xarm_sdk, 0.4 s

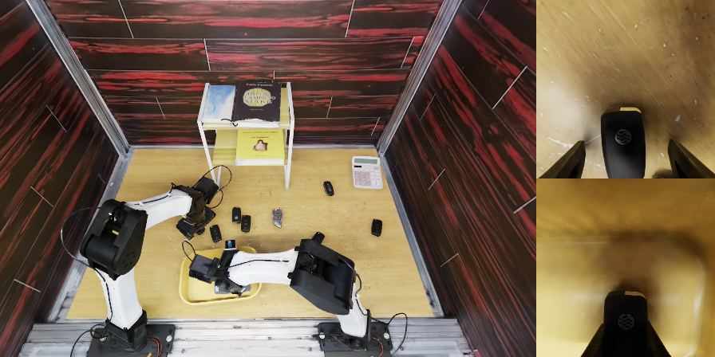R 151 41 21, 25 2 -97, 8 -100 1, 33. L 347 188 18, 18 17 -97, 76 -65 3, 71. Camera -121 -53 891, 62 -1 -79, -1 -100 1
right.set_servo_cartesian([150.9, 41.4, 21.2, 179.7, -14.4, 4.7])
right.set_gripper_position(312)
left.set_servo_cartesian([347.4, 188.4, 17.9, 178.5, -14.3, 49.7])
left.set_gripper_position(666)

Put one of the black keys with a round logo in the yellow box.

right.set_servo_cartesian([151.2, 42.6, 22.2, 179.9, -14.5, 4.7])
right.set_gripper_position(189)
left.set_servo_cartesian([346.1, 192.6, 17.7, 179.0, -14.7, 50.1])
left.set_gripper_position(676)
